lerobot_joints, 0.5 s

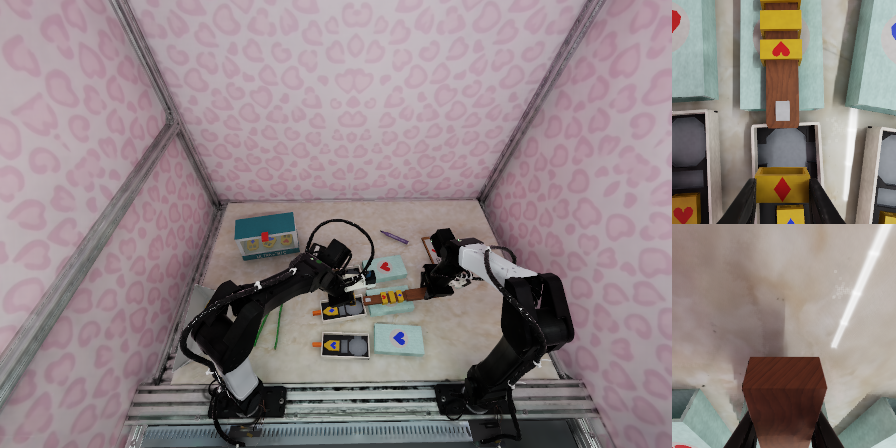R joints 8 98 65 -55 -12 91, 293 -227 50, -2 21 -98, -99 -12 0, 34. L joints -39 98 66 -36 20 41, 263 19 82, 5 -48 -88, -99 -11 0, 35. Camera -112 66 893, 64 0 -77, -1 -100 0
{"right_j1.pos": 8.2, "right_j2.pos": 98.3, "right_j3.pos": 64.6, "right_j4.pos": -55.2, "right_j5.pos": -12.0, "right_j6.pos": 91.1, "right_grip.pos": 36, "left_j1.pos": -38.7, "left_j2.pos": 97.9, "left_j3.pos": 65.9, "left_j4.pos": -35.8, "left_j5.pos": 20.2, "left_j6.pos": 41.2, "left_grip.pos": 38}

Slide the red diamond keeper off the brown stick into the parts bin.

{"right_j1.pos": 8.2, "right_j2.pos": 98.3, "right_j3.pos": 64.6, "right_j4.pos": -55.2, "right_j5.pos": -12.0, "right_j6.pos": 91.1, "right_grip.pos": 0, "left_j1.pos": -38.6, "left_j2.pos": 97.7, "left_j3.pos": 66.8, "left_j4.pos": -36.6, "left_j5.pos": 20.5, "left_j6.pos": 40.8, "left_grip.pos": 0}
